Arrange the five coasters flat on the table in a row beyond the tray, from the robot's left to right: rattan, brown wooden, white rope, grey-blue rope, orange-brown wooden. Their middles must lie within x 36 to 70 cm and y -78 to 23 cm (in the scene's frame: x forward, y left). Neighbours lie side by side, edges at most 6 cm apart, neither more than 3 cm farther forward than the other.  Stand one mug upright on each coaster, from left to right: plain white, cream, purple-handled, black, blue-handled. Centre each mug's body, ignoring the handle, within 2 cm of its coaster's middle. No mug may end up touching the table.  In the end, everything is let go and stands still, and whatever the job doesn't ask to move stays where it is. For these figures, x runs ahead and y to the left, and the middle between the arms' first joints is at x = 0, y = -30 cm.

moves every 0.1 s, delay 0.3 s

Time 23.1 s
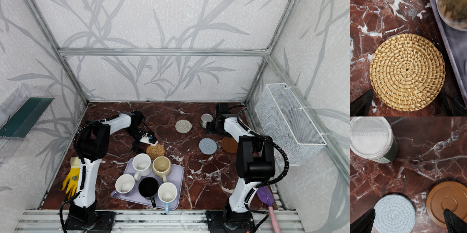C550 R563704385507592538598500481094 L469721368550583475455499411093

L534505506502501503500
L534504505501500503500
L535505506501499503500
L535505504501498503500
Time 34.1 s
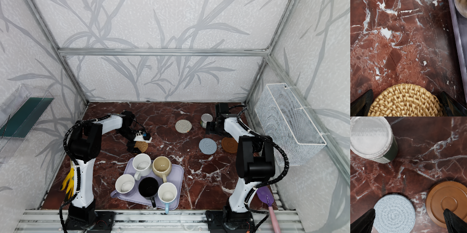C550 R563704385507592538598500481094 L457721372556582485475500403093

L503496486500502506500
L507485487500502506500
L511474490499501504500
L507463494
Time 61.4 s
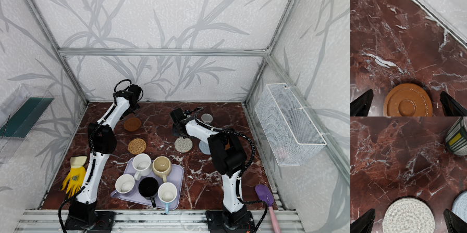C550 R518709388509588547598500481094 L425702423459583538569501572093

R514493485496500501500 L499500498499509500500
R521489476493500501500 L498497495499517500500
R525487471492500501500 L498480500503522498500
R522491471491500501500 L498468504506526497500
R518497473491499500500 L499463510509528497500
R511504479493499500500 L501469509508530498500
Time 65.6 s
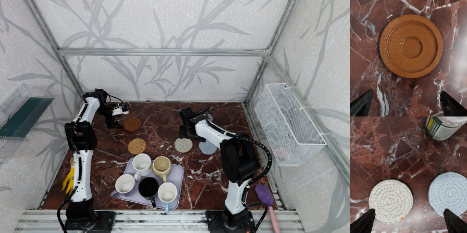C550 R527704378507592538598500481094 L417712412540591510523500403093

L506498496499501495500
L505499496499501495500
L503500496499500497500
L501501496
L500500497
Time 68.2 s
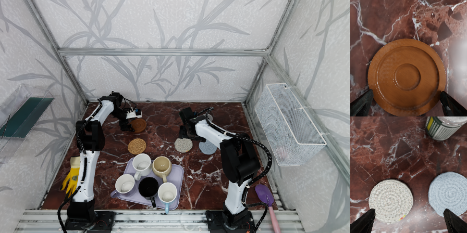C550 R527704378507592538598500481094 L441718410546589505510501401093

L535511480498515506500
L533511478498516508500
L528512475498517508500
L525512475499518508500
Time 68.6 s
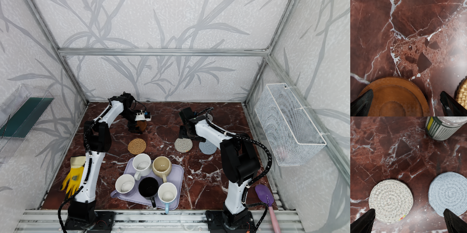C550 R527704378507592538598500481094 L456718405545589498493501400093

L521513475499518508500
L517513476499519507500
L516512475499519506500
L515511475499520506500
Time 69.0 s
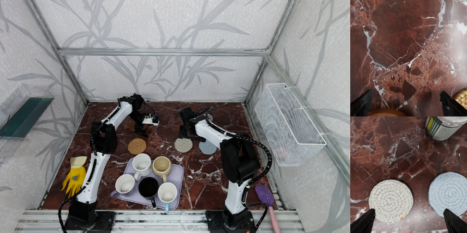C550 R527704378507592538598500481094 L466718398541591491476501403093

L514509473499520505500
L513507471499520505500
L511507473499519504500
L509505474499517504500
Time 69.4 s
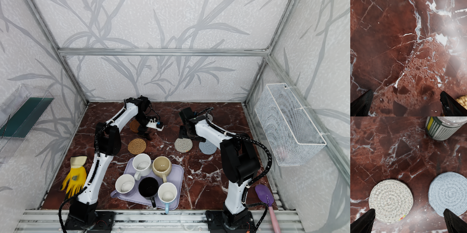C550 R527704378507592538598500481094 L472718392537592484458501409093

L506501480500513504500
L503499484500510504500
L500496489501507504500
L498495491501505503500
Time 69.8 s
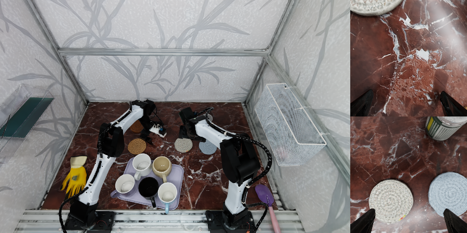C550 R527704379507592538598500481094 L475721386534592478446500416093

L489484494500503503500
L481473498501503503500
L481464495501502503500
L482456492502502503500
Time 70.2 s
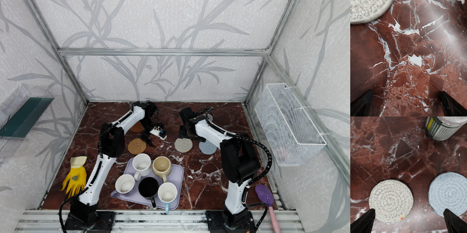C550 R527704379507592538598500481094 L475721384533592476443499418093

L487458491503501503500
L491465490502501503500
L493481491500501504500
L494492492498501504500
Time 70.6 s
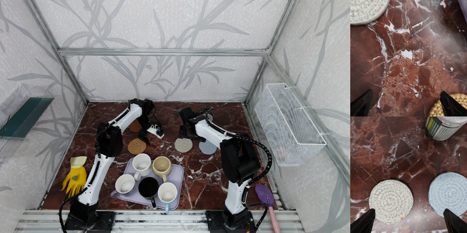C550 R527704379507592538598500481094 L472711383533592478442501419093

L494497494498501504500
L495497495499501504500
L496497497500501503500
L496497498500501503500
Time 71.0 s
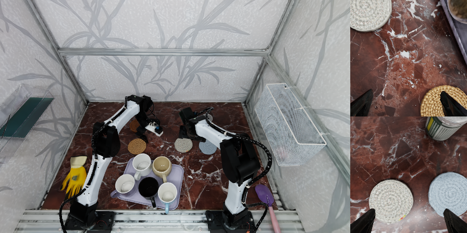C550 R527704379507592538598500481094 L471708381532592477442500419093

L497497498
L498497499
hold
hold
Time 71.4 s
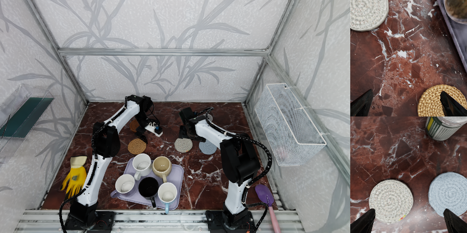C550 R527704379507592538598500481094 L470707381531592477442499419093

hold
hold
hold
L491499506501496499500
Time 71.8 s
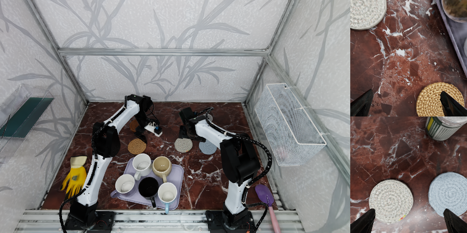C550 R527704379507592538598500481094 L470707381529593476441498419093

L482498511500491499500
L470497518500485499500
L463495523501481498500
L461493524501479498500
L464492523501478497500
L467491523501479497500
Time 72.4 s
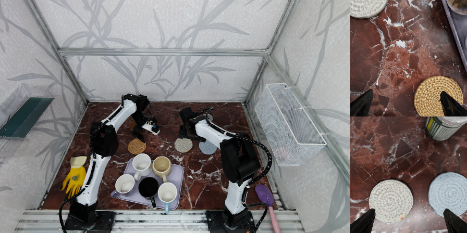C550 R527704379507592538598500481094 L460708386532593480452497412093

L468492522501479497500
L467492523501478496500
L467491525501478496500
L467490526502478495500
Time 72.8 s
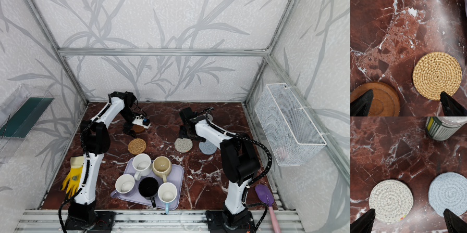C550 R527704379507592538598500481094 L448707392534593486469497405093

L468490527502478495500
L469497524500478495500
L472501522499480496500
L480508517497484496500
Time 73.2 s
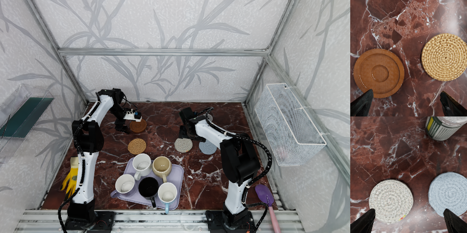C550 R527704379507592538598500481094 L435703399537593496490500401093

L488520513495488496500
L494527509494491496500
L497529508494493496500
L497526508496494496500
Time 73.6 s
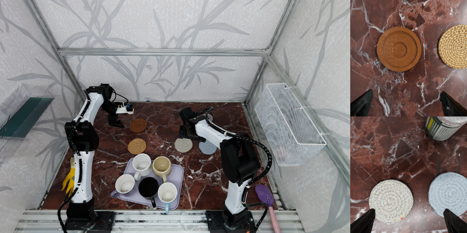C550 R527704379507592538598500481094 L426701406538592506507503400093

L497521508497495496500
L499519507498496496500
L501520508498497497500
L502522507498497497500
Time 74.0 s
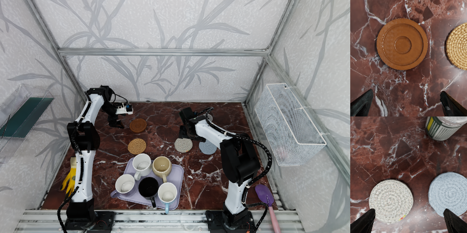C550 R527704379507592538598500481094 L425705407539592505511501401093

L502523507498498497500
L502522505498498497500
L502520504498498497500
L503518504498498497500
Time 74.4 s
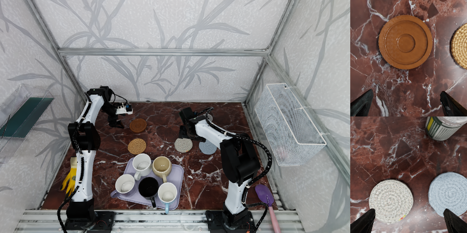C550 R527704379507592538598500481094 L424706408539592505512501401093

L503517503498498497500
L503517502498498497500
L503517502498498497500
L503517502497498497500
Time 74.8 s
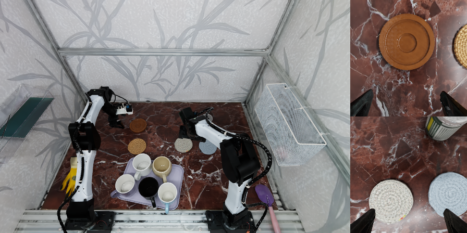C550 R527704379507592538598500481094 L424707409539592506512501401093

L502511502498498497500
L501508502
L500503501
hold
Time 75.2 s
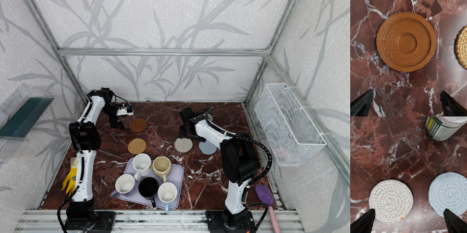C550 R527704379507592538598500481094 L425711409540591504513499401093

hold
hold
hold
hold
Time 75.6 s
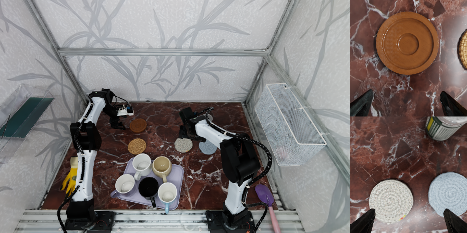C550 R527704379507592538598500481094 L425712409541591504514499401093

hold
L507507502
L513515504
L516521503
L517526500
L516524498
L513515501
L510507505505500501500
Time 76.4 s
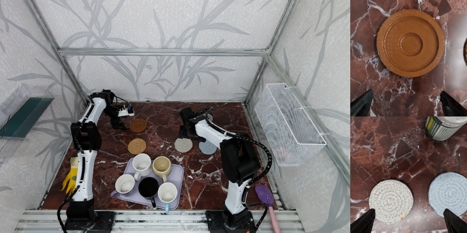C550 R527704379507592538598500481094 L427719409542591502515495401093

L510511503503500502500
L513512501
L516513500
L521512498499501503500
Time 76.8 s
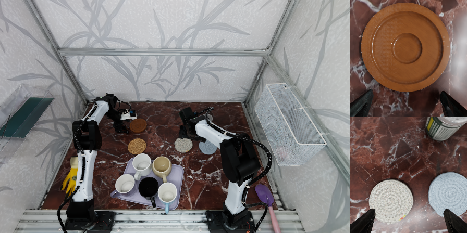C550 R527704379507592538598500481094 L429721410543590506516499401093

L525512498498502503500
L532512495498504503500
L535512493498506503500
L536512491498508503500
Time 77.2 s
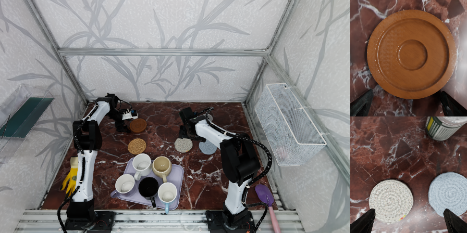C550 R527704379507592538598500481094 L432721411543590507517500401093

L537512489498509504500
L538512487498511504500
L538512484498513504500
L535512482498515504500
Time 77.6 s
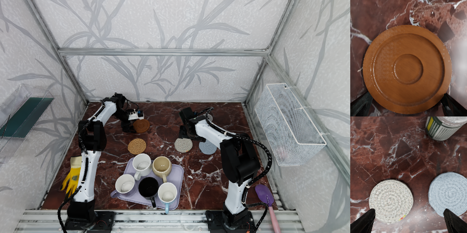C550 R527704379507592538598500481094 L444721410544590504509500400093

L532513479498516505500
L528513478499517506500
L525513477499518506500
L522513476499519507500
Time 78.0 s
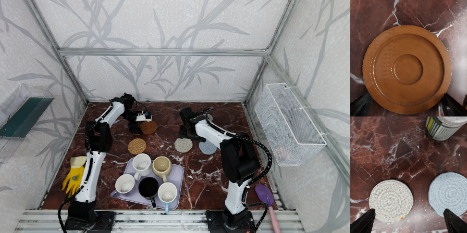C550 R527704379507592538598500481094 L455721406544590499497500400093

L520513476499520508500
L519513474499520509500
L518514473499520509500
L517514471499520509500
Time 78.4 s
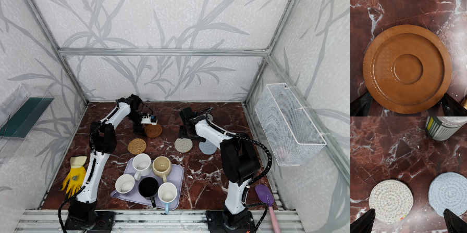C550 R527704379507592538598500481094 L461721402542591494484501401093

L518514470499520508500
L518514466499520508500
L519514462498520508500
L519515459498519507500
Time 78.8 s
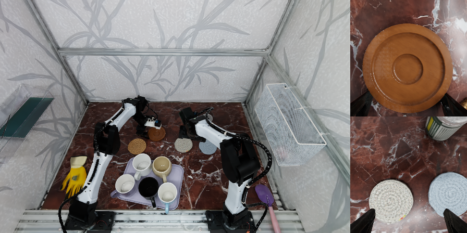C550 R527704379507592538598500481094 L468721397537592490467503406093

L517514461499518506500
L512513466499515506500
L508512473500512505500
L504511482501509505500
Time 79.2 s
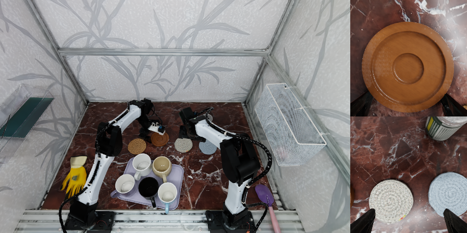C550 R527704379507592538598500481094 L473721388534593484455501411093

L501510486500507505500
L492501492500506505500
L484491496500505505500
L485477496500505505500
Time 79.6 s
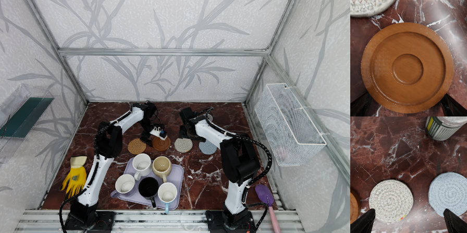C550 R527704379507592538598500481094 L475721384532593482450501414093

L489463496500505505500
L494460500501503503500
L496466499500503503500
L494484493497502504500
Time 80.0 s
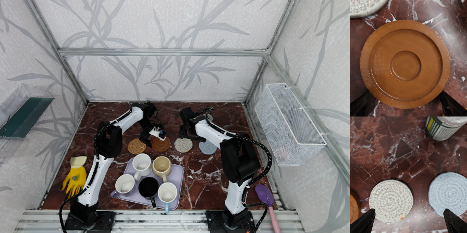C550 R527704379507592538598500481094 L473717384530593481447500415093

L493497491495502505500
L493504490495502505500
L494503493497502504500
L495500495499502504500
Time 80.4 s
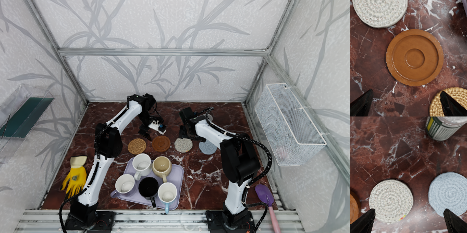C550 R527704379507592538598500481094 L474708385531594483446502416093

L496498496500502503500
L496498497500502503500
L498498499
L499498500
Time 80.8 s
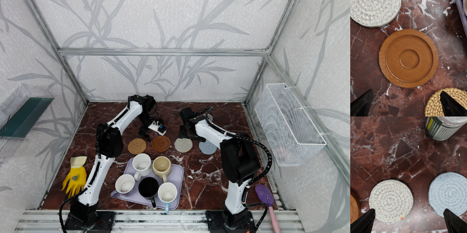C550 R527704379507592538598500481094 L473709384529594480446499416093

hold
L500502499
L500503499
L500503499
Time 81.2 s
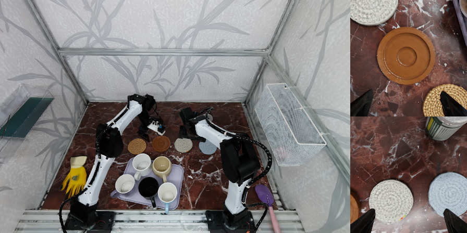C550 R527704379507592538598500481094 L472708384527594481445499416093

L500503499
L500502499
L501502500
hold
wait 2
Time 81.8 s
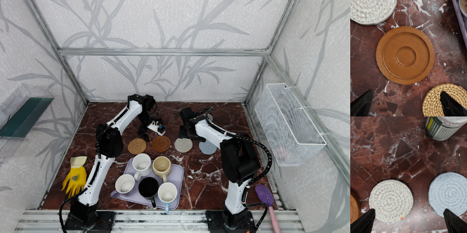C550 R527704379507592538598500481094 L472709384527594480445498416093

hold
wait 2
R502500489500497500460 L503490494503495499460
R503500479500493500460 L505480488505490499460
R505501468499489500466 L508466480508484498466
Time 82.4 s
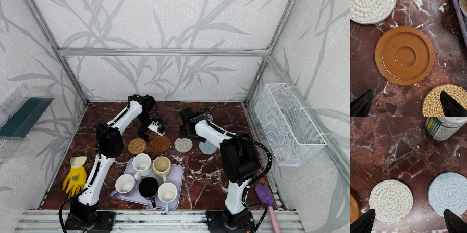C550 R527704379507592538598500481094 L472709384527594480445498416093

R504500465500487500486 L516445485516481496486
R499500473500488501492 L518444493518483495492
R497502472500486501500 L518448492517481496500
R497503469500485502500 L515459487515478497500
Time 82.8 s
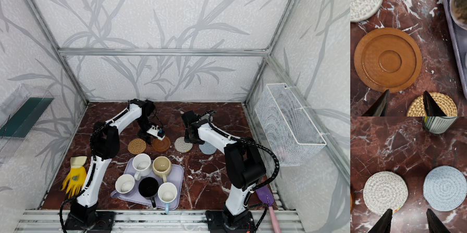C550 R530703371506592538599499487041 L471708375526595480454494411040

R497504472499487501500 L509472487510481499500
R497502470499486501500 L511471485512481498500
R497502468500485501500 L513468486514480497500
R500506458499483501500 L512470477514478497500
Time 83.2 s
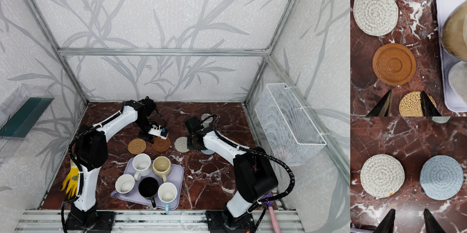C550 R532703362502592539600499498041 L475697367528596494469503405040

R500505456499482501500 L515467474515478496500
R499504458499481501500 L516469474516476495500
R499505458498481501500 L515472474515475495500
R500507457497482500500 L514477475515474495500
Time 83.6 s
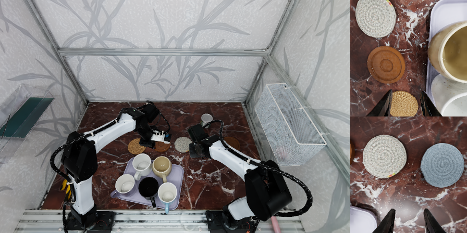C550 R533702351496592540599500511041 L478692358526596506484511402040

R500508460496484499500 L513479479514476495500
R500509468496487499500 L509482489513479495500
R500509475496490499500 L507489499511483495500
R500510479496492499500 L506496505510486495500
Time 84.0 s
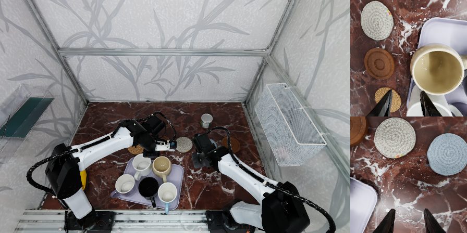C550 R533701340489591541597500526041 L483689345523595520501520402040

R500510481496493499500 L506500505509489495500
R500509483496493499500 L508499504508492494500
R500509486496495500500 L508495506508494494500
R499509488496496500500 L508494508507495494500
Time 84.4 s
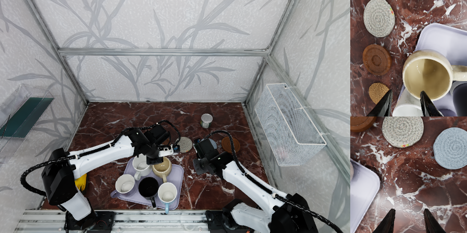C550 R533701335486591540595500533041 L484691342520594527513524404040

R498509490496496500500 L507495508507496495500
R498509491496497500500 L507498508506497495500
R498509492497497500500 L507500507505498496500
R499508492497497500500 L507501507505499496500
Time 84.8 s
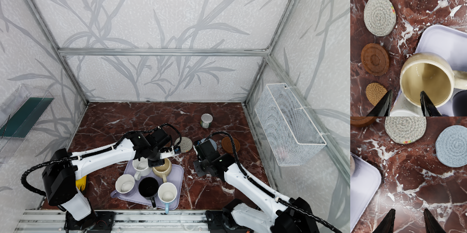C550 R534701334486591539594500534041 L485692342520593529517526405040

R499507493497497499500 L506499507505499497500
R499503496 L505498506504499497500
R499501498 L504496505504499497500
L504496505504499497500
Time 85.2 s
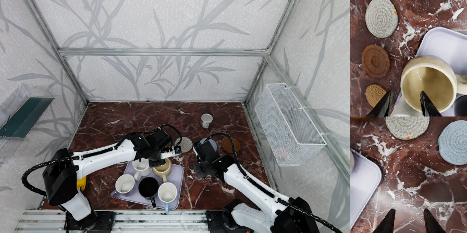C550 R533702332485592536593501536041 L486694343521593530517527405040

L504495505504499497500
L504495505504499497500
L503496504504499497500
L502496503503499498500
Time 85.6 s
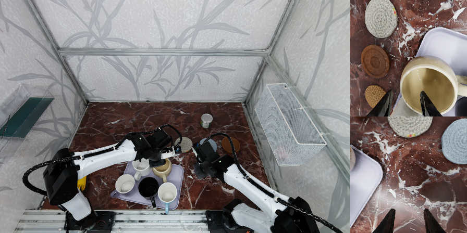C550 R533703332485592536593501537041 L486694343521593531518527405040

L501495501
L502493501
L502494500
L501494500
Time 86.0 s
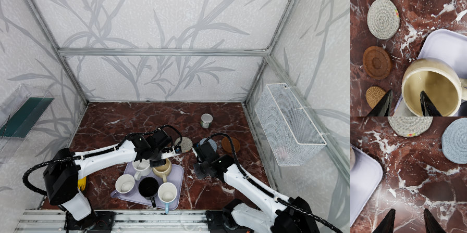C550 R533703332485592536593501538041 L487695344522592533519529406040

L501494501
L501495501
L500497501
L500498500
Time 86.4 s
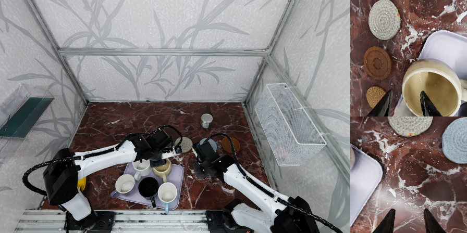C550 R533703332485592535593501538041 L487694344522592533519530406040

hold
hold
hold
hold
hold
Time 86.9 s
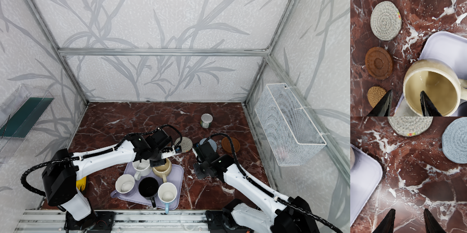C550 R533703332485592535593501538041 L487693344523591534519530406040

L502511509501499499500
L503522517501499497500
L502532518
L498543514
L496544507497501503500
L496536503496502503500
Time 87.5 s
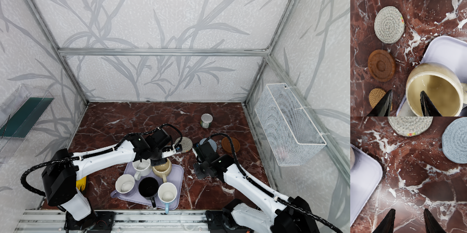C550 R533703332485592535593501538041 L488695348526589537522532408040

L497525501497502502460
L495520500497501502460
L496518499497501503483
L497515502499500502495
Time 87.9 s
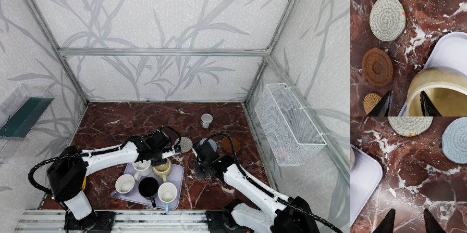C550 R533703332485592535593501538041 L487702348525590536522531407017

L500503501499501503495
L503491500499501503495
L504486500499501503495
L508482503
